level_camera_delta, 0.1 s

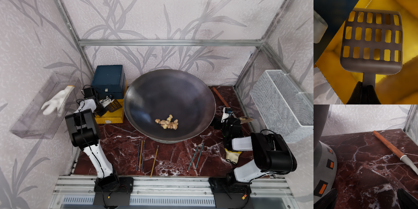R 397 795 494, 4 39 92, 100 6 -7, 88. L -376 809 571, -2 89 46, 70 34 -63, 5. Camera 881, -1 80 60, 100 1 0

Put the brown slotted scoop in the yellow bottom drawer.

R500500500 L504523493496500495526
